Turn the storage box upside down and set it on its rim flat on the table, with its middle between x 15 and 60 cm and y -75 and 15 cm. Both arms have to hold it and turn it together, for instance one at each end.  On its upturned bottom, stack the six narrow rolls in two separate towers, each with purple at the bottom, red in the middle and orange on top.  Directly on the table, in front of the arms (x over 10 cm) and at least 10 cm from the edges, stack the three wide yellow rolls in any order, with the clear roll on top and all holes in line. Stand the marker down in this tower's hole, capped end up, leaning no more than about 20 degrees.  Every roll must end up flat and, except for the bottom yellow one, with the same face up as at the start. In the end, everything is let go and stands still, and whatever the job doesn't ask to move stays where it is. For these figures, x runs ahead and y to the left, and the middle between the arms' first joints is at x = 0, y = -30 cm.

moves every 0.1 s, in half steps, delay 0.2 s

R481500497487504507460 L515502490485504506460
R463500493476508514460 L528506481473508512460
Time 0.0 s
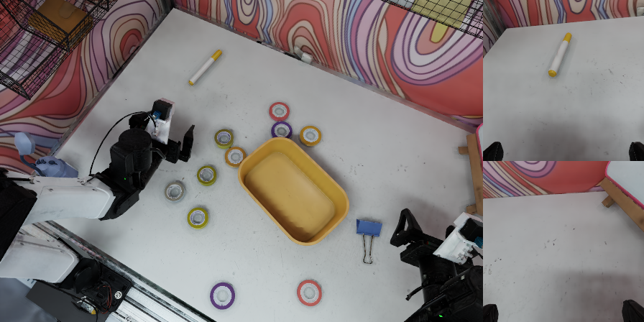C568 R593662281526539588593514467092 L457666341527537589593514466092

R441492491466512520468 L546494475463512514468
R438474493464516524489 L555490471459516516489
R440476488459520525494 L551502464452516522494
R439490478452522529500 L547514455445516525500
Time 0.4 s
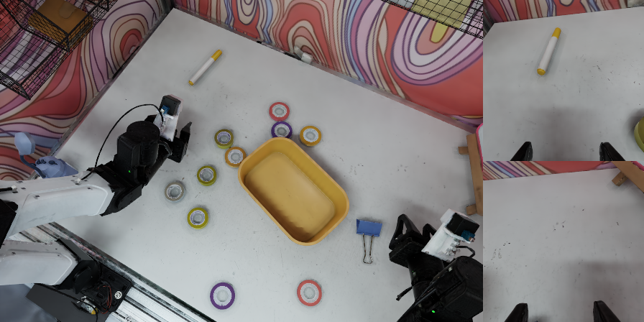C568 R585663281523551583592516464045 L462664340529546584591514461045

R438500468448524529500 L545516451443516526500
R434502462448524529500 L542516448443516526500
R434496462448524529500 L541522445443516526500
R434494462449524527500 L539526441442518528500
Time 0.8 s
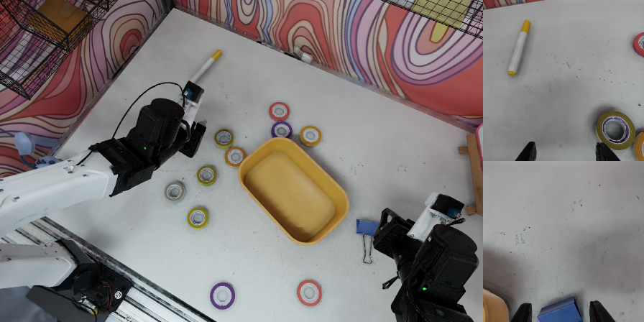C568 R576659282521566572588519457043 L471659338531561573587513452042

R434498462446524528500 L537522440442518528500
R431508456444522528500 L539514441442518528500
R430508453442522528500 L537510440443516526500
R429502450443522526500 L537510436443516526500
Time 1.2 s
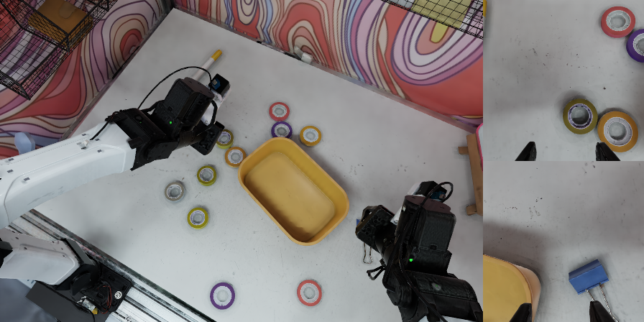C568 R563655281515584552581520445043 L481658333530580552580508441042

R427496451443522526500 L532510433442518528500
R425494450442520528500 L530508432441518529500
R431500460448520529500 L526504428441518529500
R436506472453520527500 L521502423440518531500
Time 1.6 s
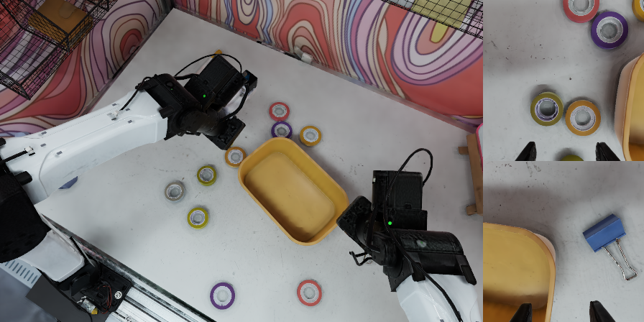C568 R552654279507595530574515434043 L491655329526592530574501433042

R449530463462514520500 L525508436445518525500
R460550456468508512500 L534512455455518521500
R476540457478504506500 L513538455463514518500
R486526467483502502500 L491558450469510520500
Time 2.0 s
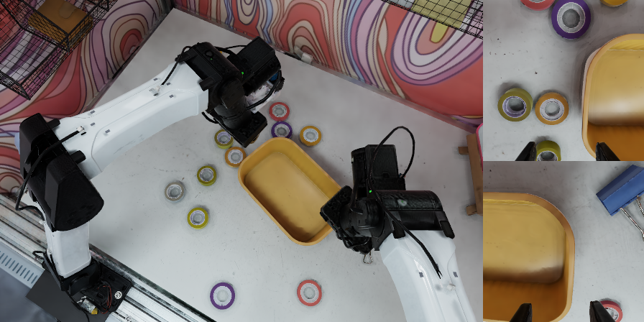C568 R545655279498599513568511427043 L499653326520597510570493429042

R493510480490502501500 L476550448476506519500
R492506485492502502500 L482534463483504514500
R492506485493500501500 L489520474488504509500
R492504485493500501500 L489516478489504508500
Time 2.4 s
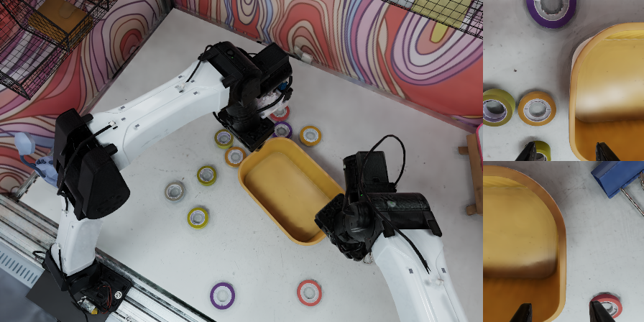C568 R542660275496600507566508425043 L502658323515599498567488427042

R494504485493500501500 L489516478489504508500
R497504489493500501500 L489516478489504508500
R499504490 L490516481491502509500
R500502496 L492514485493502505500
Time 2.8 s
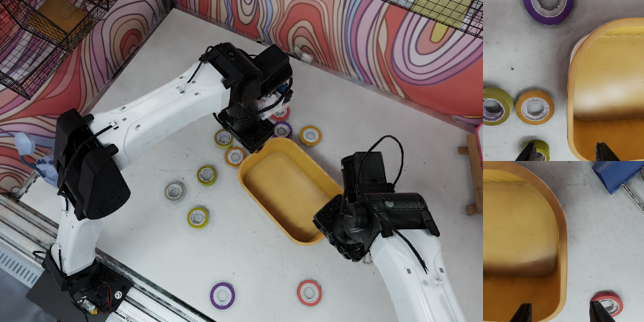C568 R542660275495600506566507425043 L502659322514599496567488427042

L494506490
L496500495
L499496502
R500496504 L501494503
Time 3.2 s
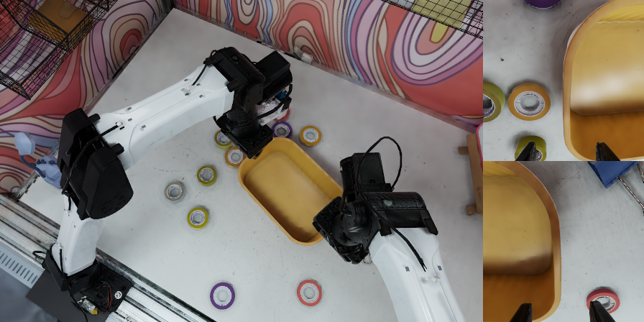C568 R542660273495600503566505425043 L501661319511599492567487427042

R500496504 L500494504
R500496504 L500496504
R500496504 L501496503
R500496504 L501496503
R500498504 L501496503
L501496503
L501496503
L501496503
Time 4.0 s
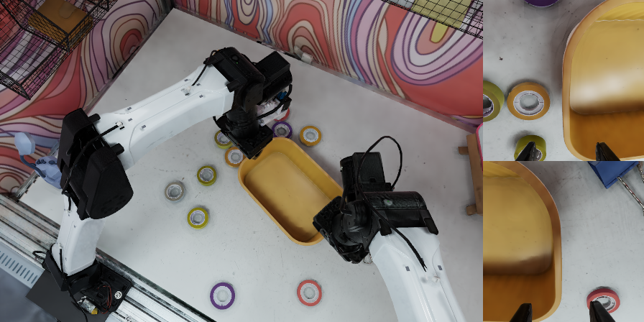C568 R542660274495600503566506425042 L501661319511599492566487426042

R500510512507500499500 L509504505504500497500
R500520521513500500500 L516512509506500494500
R499536518515500501500 L515526506506500494500
R499546511513500500500 L511534504505498496500
R498532508511500501500 L511524504505498496500
R498522512512500500495 L514514503506500494495
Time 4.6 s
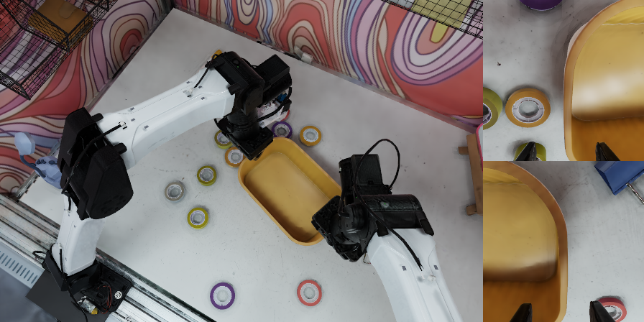C568 R541664275495600506566508425042 L501665319511599492566487426042

R498516512512500500495 L514510503506500494495
R498520504509500500494 L512512500505500496494
R499518502507500499494 L512508500505498496494
R500516500504500500494 L512506500504498497494
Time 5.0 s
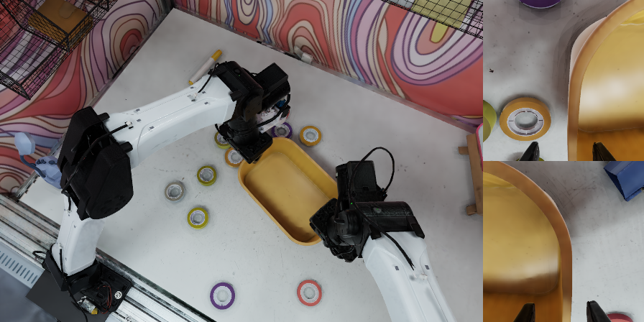C568 R541668276495599509566510426037 L501669319512599492566487426037

R498514499504500500494 L508506498504498497494
R498518495503500499494 L506506497503500499494
R498518492500500500494 L505508496503500499494
R498512495500500500494 L507498499503498499494
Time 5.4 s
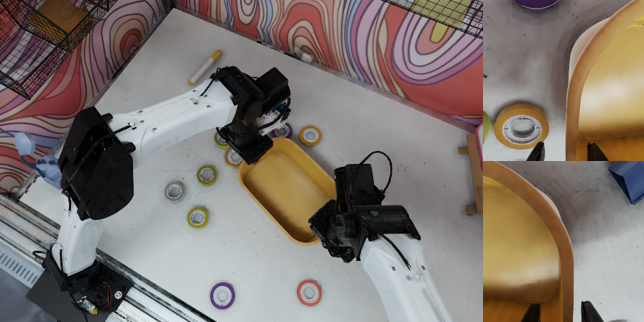C568 R541670276495599510566511426030 L502671319512599493566486426029

R499508497503500499494 L507496499503498499494
R500508496502500501494 L506494501503498499494
R500508496500500500494 L506494501503498499494
R501506494500502500494 L506494501503498499494
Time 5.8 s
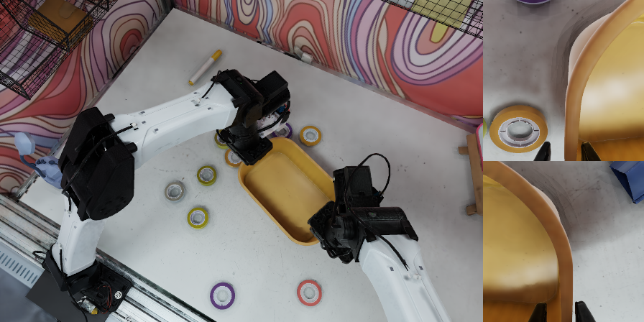C568 R541671276495599511566512426020 L502673319512599492566486426019

R500504496500502500494 L506494501503500499494
R500504496500502500495 L504494502503500499495
R500498500503500499495 L503494504503500499495
R501496503503500499495 L502494505503500499495
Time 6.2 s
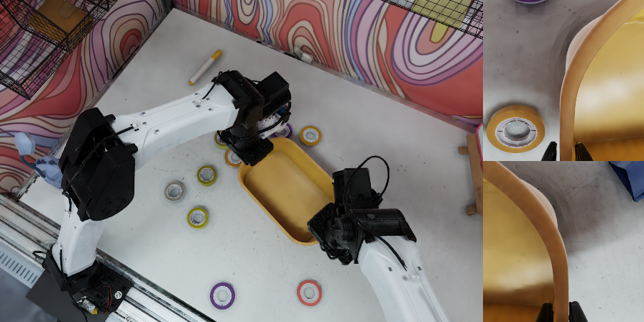C568 R541673275494599510566511426012 L502673318512599492566486426012

R500496500501500498495 L502494505503500499495
R503496495 L501494507
R505496496 L501494507
R505496496 L501496507
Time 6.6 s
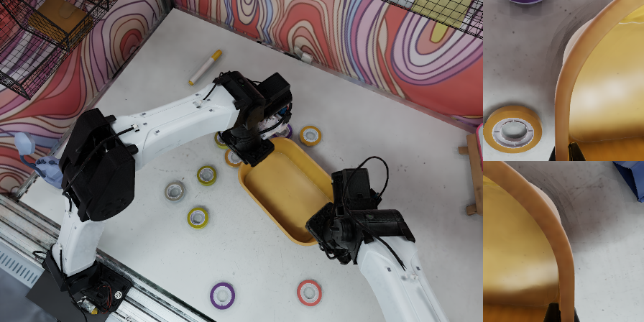C568 R540673276494599511566512426003 L503673318512599492566486426003

R502496496500500500507 L500496504501500498507
R504496497
R502496496
R502498496
R503496495 L499496497
R504494493496500498500 L497494496
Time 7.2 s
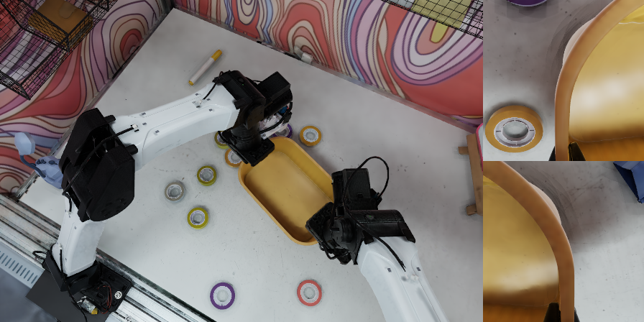C568 R540673276494599512566513426003 L503672318512599493566486426003

R505488498499500497500 L503486504501498498500
R508482502500500496500 L507480508505498496500
R511474508506498489500 L516474513511496488500
R516470513511496483500 L521470516517494482500
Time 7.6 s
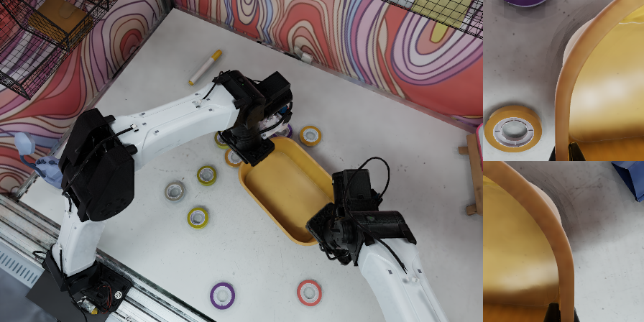C568 R541672276494599512566513426003 L503672318513599492566486426003

R517470514520492477500 L518470512523490474500
R516472513524490472500 L513472509530486471500
R517480511529488468500 L510476503533482468500
R520482513533486465500 L511478504535480465500
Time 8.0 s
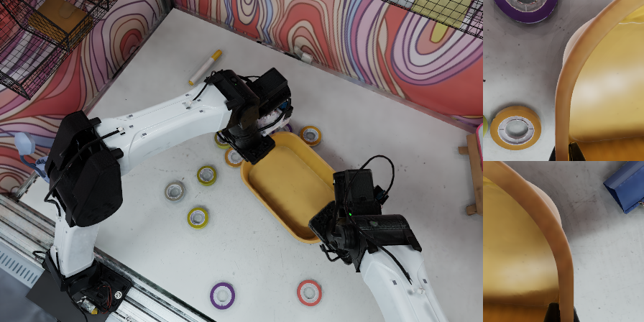C568 R542668277500599517567513427003 L504668318519598497565485426003

R525482516533486464500 L515478506539478462500
R527480522536486463500 L518476510540478460500
R527478526539486462500 L518474512543478459500
R526476528541486463500 L519472515544478460500
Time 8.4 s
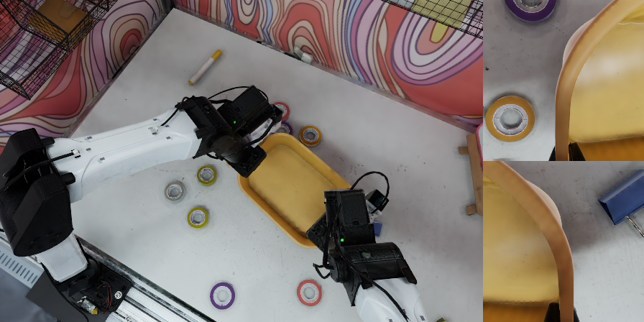C568 R543666275511595531573513433003 L502666314531594512568486428003

R525474529543486462500 L518470512544476460500
R524472531545486463500 L517466514545476459500
R523470533549488465500 L518466512546476457500
R522468535551490464500 L520464513547478455500
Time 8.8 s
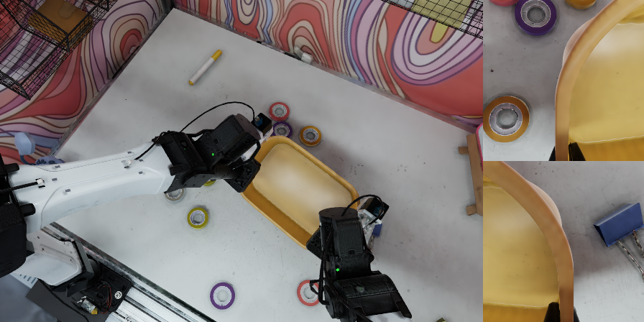C568 R546665275522585547580513441003 L502665311544585530571487431003

R519472533549492465500 L518472512546482457500
R516476529548494467500 L515476510544484458500
R512482525540496472500 L510482510535486465500
R509484521532498479500 L508482514530490471500
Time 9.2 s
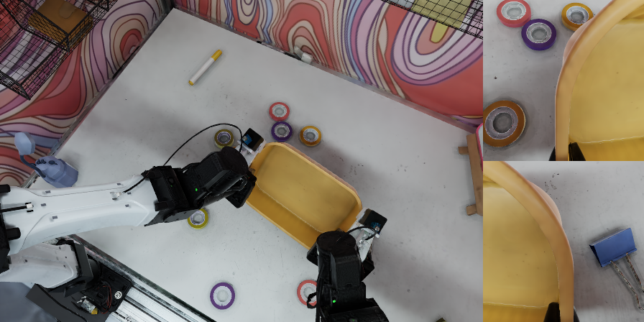C568 R548666275530569565585511449003 L503666308554569549574490433003

R507482520526500482500 L508482515522492476500
R505488516520500484500 L507486513518494480500
R504494514516502488500 L506492510513494484500
R503502511510500490500 L502500508511494488500
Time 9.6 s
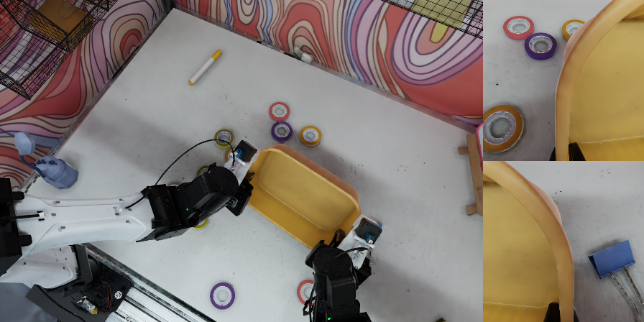C568 R549666275535558573587510452003 L503666307558558557574491434003

R502508508507500490500 L501508507508494489500
R502514505505500491500 L497514505507494490500
R502512505502500492500 L498512508507494492500
R502508508502500492500 L498506508504494493500
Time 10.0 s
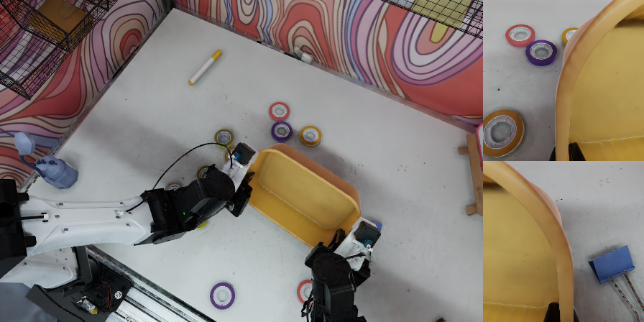C568 R549666275536554576587509452003 L503666307560554559574491433003

R502504508501502494500 L500504509504494493500
R502506508501500494500 L500504509503494495500
R503506506501500494500 L499504506503496495500
R503506506501500494500 L500504509503496495500
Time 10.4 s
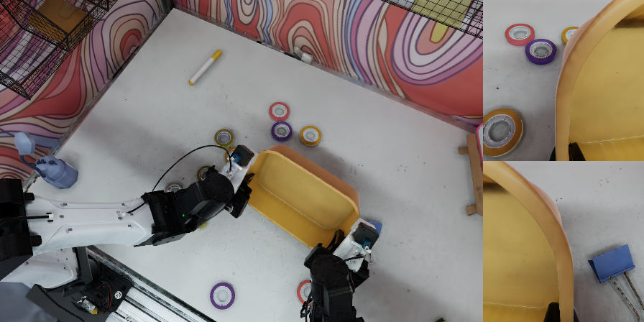C568 R549667275536553576587509452003 L503667307560553560574491433003

R502504505 L501502507503496495500
R503502504 L503500504503498495500
L501496503
L501496503
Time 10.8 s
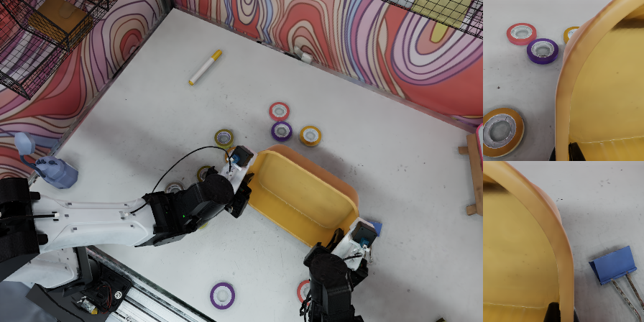C568 R549667276537553577588508452003 L503668307560552561575491434003

L502496501
L502496501
L502496501
hold
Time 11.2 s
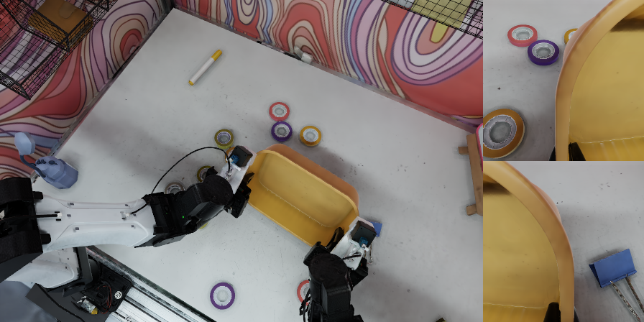C568 R549667276537552577588507453003 L503668308560551561575491434003

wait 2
L502496501
R501502498499502502514
R501502498499502502513
R498502499499500502508
R494496503 L502502496
R494496503 L502502496
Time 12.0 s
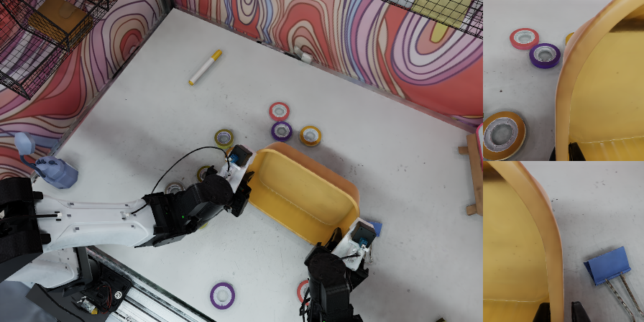C568 R550668275540552575587505451016 L503667308560550562575491435003

R494496503
R494504499498498504528
R492512493494496503528
R490516490485494508516
R489518487478492511500
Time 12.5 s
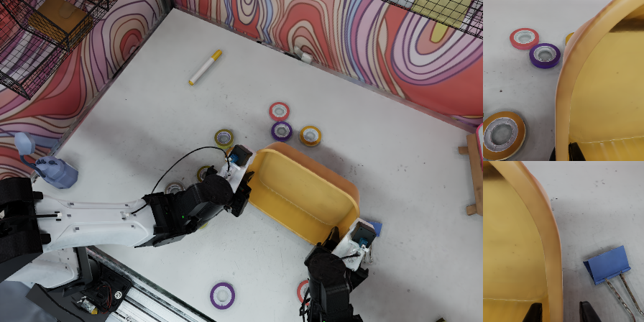C568 R550669275540553575587504451035 L503667308560550562575491435003

R489510492470492518500
R489494499469492524500
R491482500464494528500
R492482493459494530500
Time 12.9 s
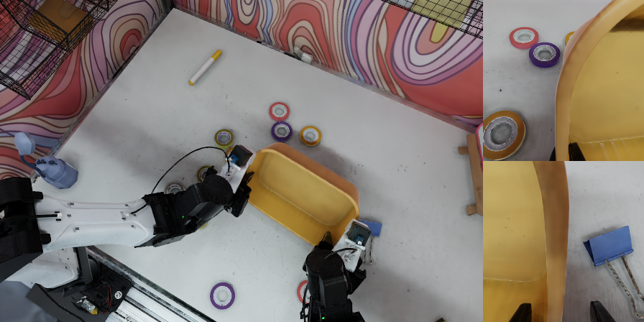C568 R549672273535564568588501453043 L503668308560551562575491435003

R492488486456494531500
R492494482452492531500
R490504476447492530500
R489510474444492531500
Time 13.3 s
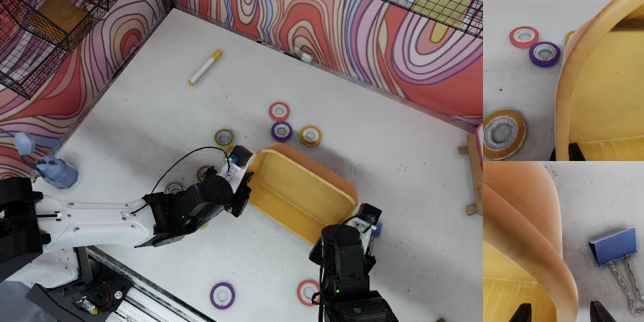C568 R549667275526578557589504454043 L503668308560551562575491435003

R488508475446492532500
R489504478449492531500
R489504483455492528500
R490506485462492525500
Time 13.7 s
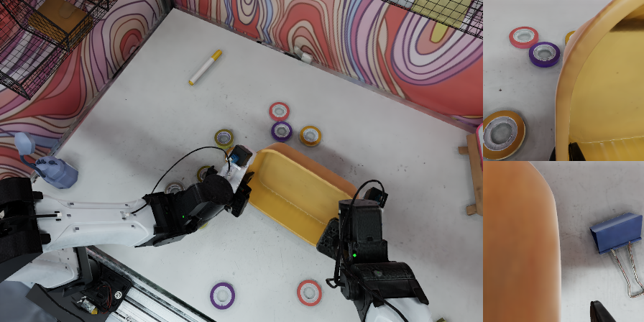C568 R549667275516590540588505454043 L503668308560551562575491435003

R490506485469492520500
R491504491478494515500
R493500492484496512500
R496498495491496509500
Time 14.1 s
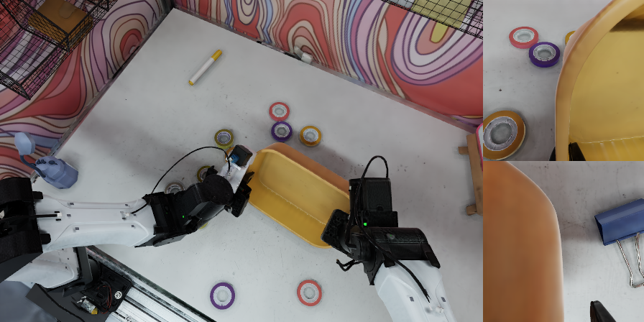C568 R549667275505598521589505454043 L503668308560551562575491435003

R497496496496498507500
R498496499497498505500
hold
hold
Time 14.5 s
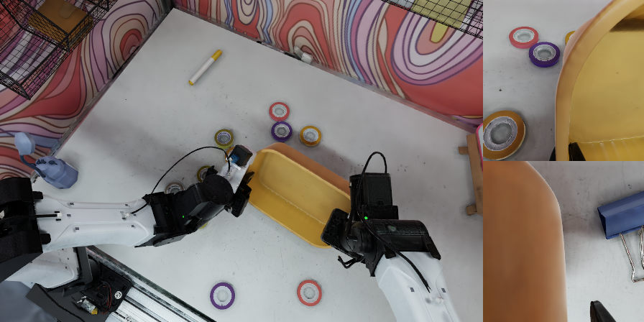C568 R548667274503599517589505454043 L503668308560551562575491435003

hold
hold
hold
hold
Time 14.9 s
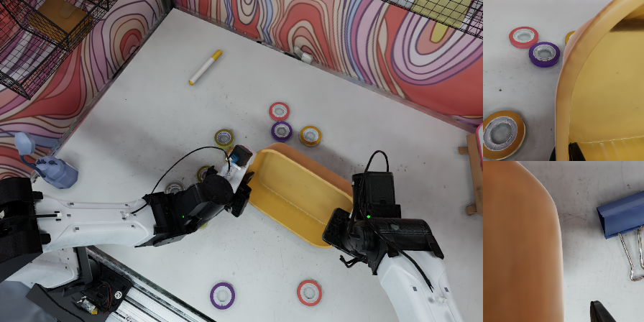C568 R549667274502599516589506454043 L503668308560551562575491435003

hold
hold
R502500501500500500495
R502500501500500500495
R502500501500500500490
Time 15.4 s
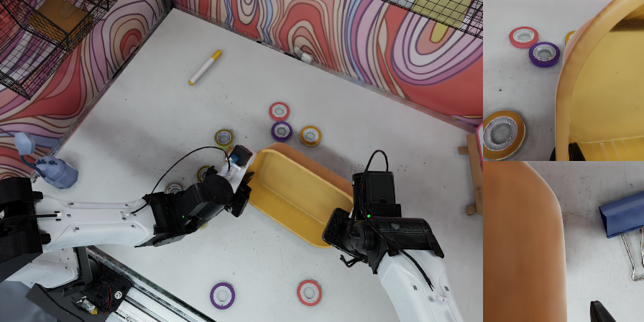C568 R548667274501599516589506455043 L503668308560551562575491435003

R500500500500500500490
R500500500500500500490
R500500500500500500490
R500500500500500500490
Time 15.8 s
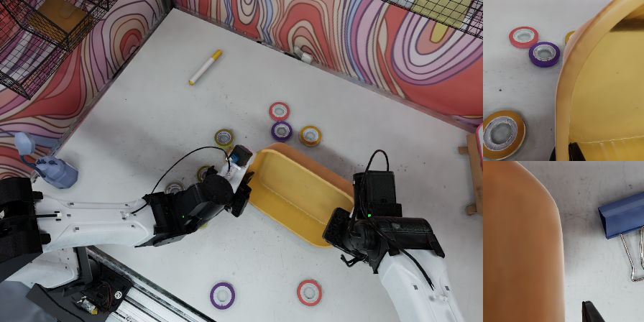C568 R549667274501599516589506455031 L503668308560551562575491435003

R500500500500500500490
R500500500500500500490
R500500500500500500492
R500500500500500500493
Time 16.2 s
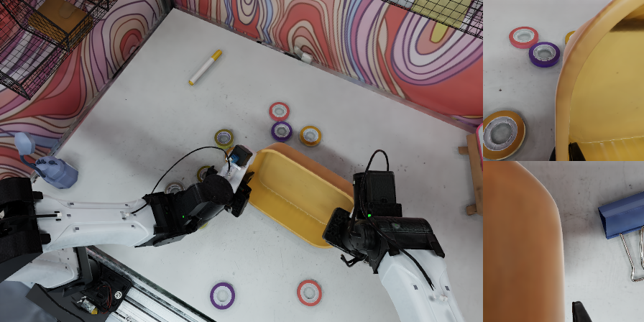C568 R549667274501599516589506455015 L503668308560551562575491435003

R500500500500500500495
R500500500500500500495
hold
hold
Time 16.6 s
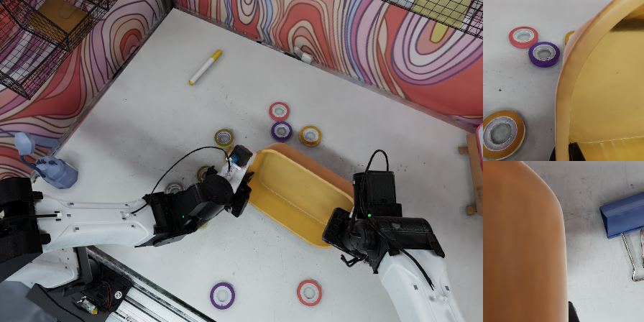C568 R548667274500599516589507455003 L503668308560551562575491435003

L499500502500500500514
R500500500500500500505 L500500500500500500513
L498502499500500500508
R501496503 L496504498
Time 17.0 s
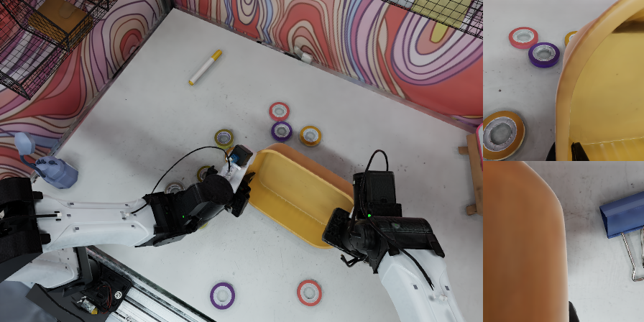C568 R548667274500599515589507455003 L503667308560550562575490435011

R500496504 L494506499
R500496504 L495506497
R500496504 L491516495496500507528
R500496504 L487524491494502511528
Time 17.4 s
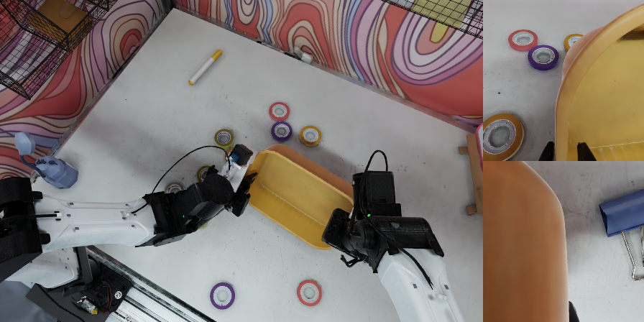C568 R548667274500599515589506455003 L503667308560550562575490435015

R500496504 L482532488488502518516
R501496503 L479538484479504525500
R501496503 L479530484472504530500
R501496503 L482518488466506534500
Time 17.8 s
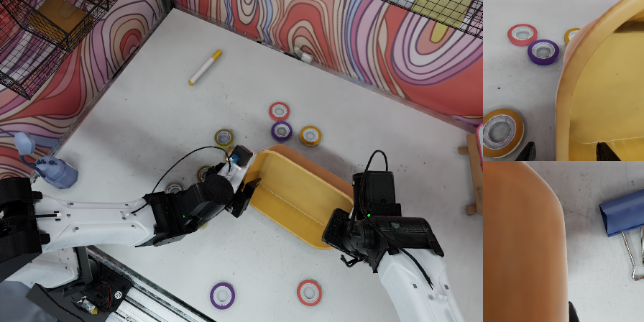C568 R548667274500599515589506455003 L503668308560552561575491435043

R501496503 L480510491461504538500
R501496503 L474514488456506542500
R501496503 L468522483454506548500
R499498502 L462532477450506550500
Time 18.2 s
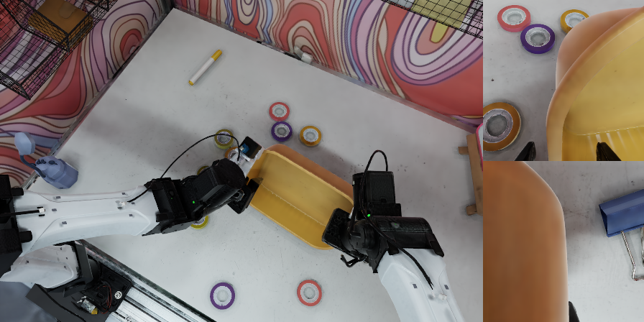C568 R548667274500599515589506455003 L503667307555565552574490434043

R499498502 L458544473448506554500
L454550468446506557500
L454546471447506555500
L460538474449506552500
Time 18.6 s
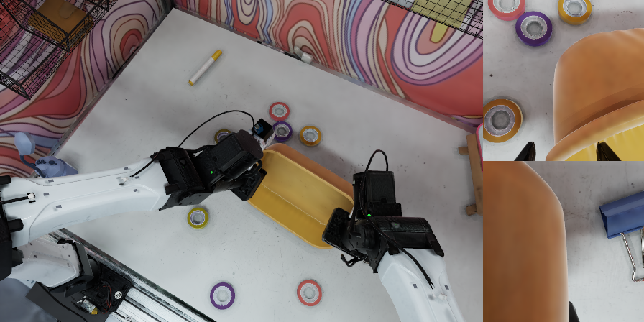C568 R548667274500599515589507455003 L504663308545582537574489434043

L462536477455506546500
L465536476458506543500
L467536477467506536500
L470534479472506530500
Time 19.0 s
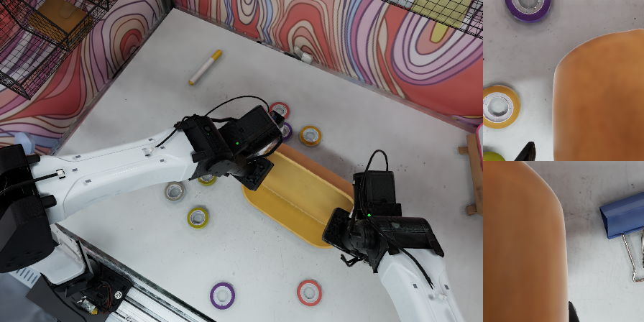C568 R548667274500599515589507455003 L505663309532592521575489435043

L468532480480504523500
L470528484485504519500
L472524485489502517500
L476524489490502515500
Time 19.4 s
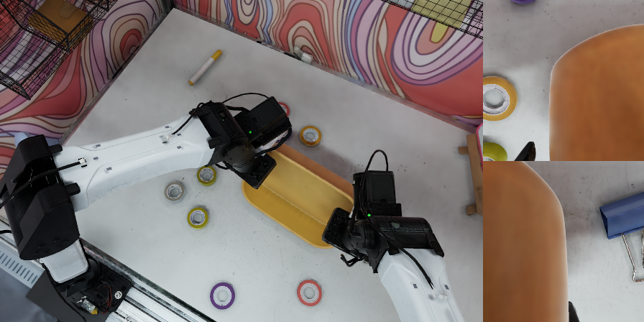C568 R548667274500599515589507455003 L504664308524597511575489435043

L478522490491502513500
L480522491492502514500
L481520492493502512500
L487514495495500509500
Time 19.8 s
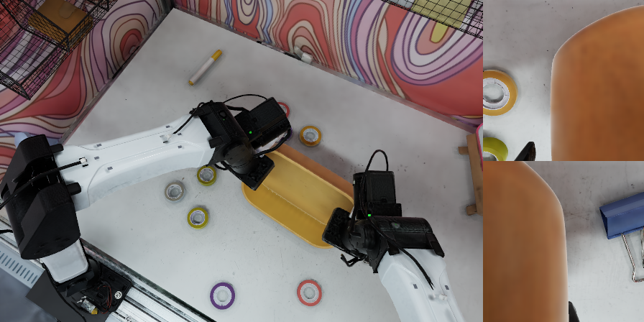C568 R548667274500599516589507455003 L503665307521597508575489434043

L492506498
hold
hold
hold
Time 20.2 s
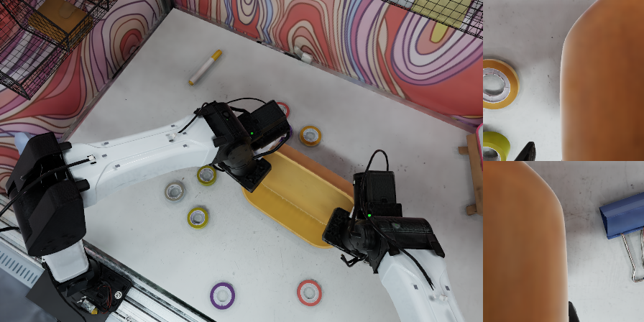C568 R548667274500599516589507455003 L501667306517598506575491434043

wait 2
L502498501501500498495
L502498501500500500495
L502498501501500498490
L502500501500500500490
L500500500500500500490
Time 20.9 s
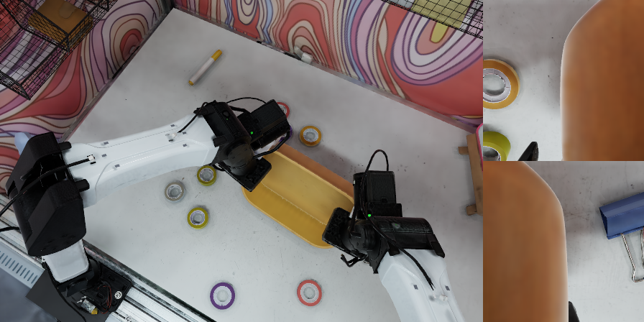C568 R548667274500599516589507455003 L501667306517598506575491434037

L500500500500500500490
L500500500500500500490
L500500500500500500490
L500500500500500500490
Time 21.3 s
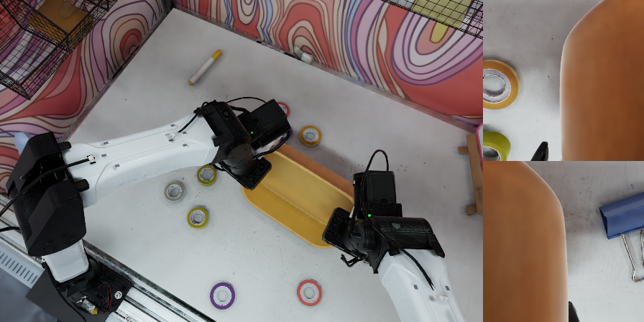C568 R548667274500599516589507455003 L501667306517598506575491434022

L500500500500500500492
L500500500500500500494
L500500500500500500495
L500500500500500500495
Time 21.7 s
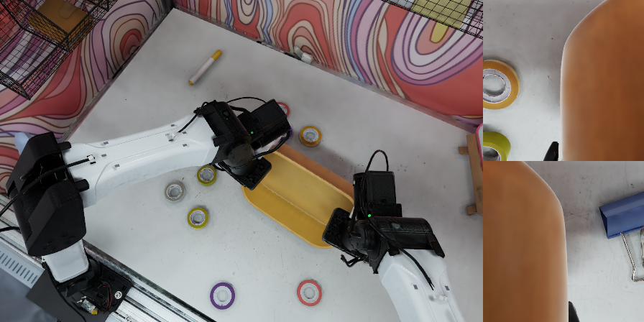C568 R548667274500599516589507455003 L501667306517598506575491434008

hold
hold
R506494510507502495507 L509496509508500493500
R510490519515504490500 L517490518516498488507
R512482525527504483500 L520482522527498480500
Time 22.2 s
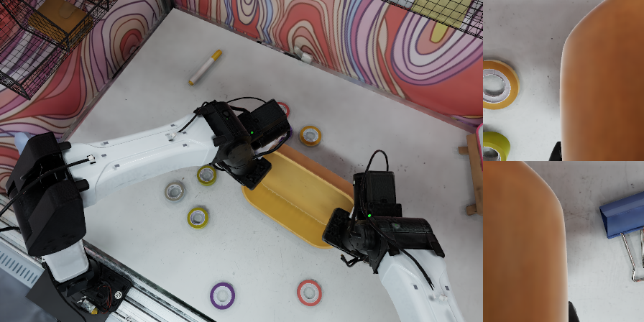C568 R548667274500599516589507455003 L501667306517598506575491434003

R512472529537502479500 L521470520535498473500
R507470529544502474500 L516464520542496468500
R508466536549502472500 L516460525549494465500
R508478536550502470500 L516470525551494464500
